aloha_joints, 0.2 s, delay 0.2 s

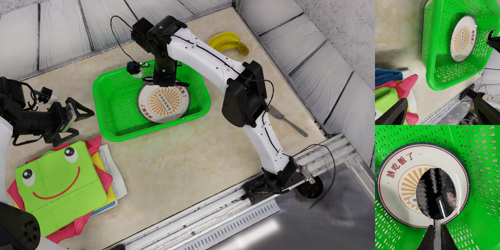R joints 25 133 130 -81 0 -38, 433 -111 118, 11 4 -99, 88 -48 8, 8. L joints -4 110 97 -71 39 -11, 377 172 168, 5 -63 -77, 7 -77 63, 87. Camera 4 2 809, 34 -15 -93, -42 -91 0
[-0.065, 1.915, 1.691, -1.237, 0.677, -0.196, 1.00, 0.432, 2.320, 2.267, -1.416, 0.000, -0.655, 0.09]

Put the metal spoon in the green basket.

[-0.065, 1.915, 1.691, -1.237, 0.677, -0.196, 1.00, 0.439, 2.378, 2.093, -1.200, -0.002, -0.624, 0.00]
